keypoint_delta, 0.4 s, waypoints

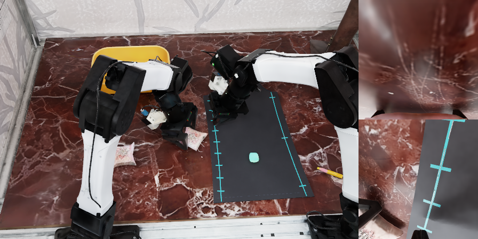R 109 848 646, -33 94 0, 92 32 24, 1. L 26 869 605, 35 93 -13, 35 0 94, 64. Camera 883, 0 79 61, 100 0 0

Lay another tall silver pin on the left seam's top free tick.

R502511502503500494494498491 L501500501493501478507500519
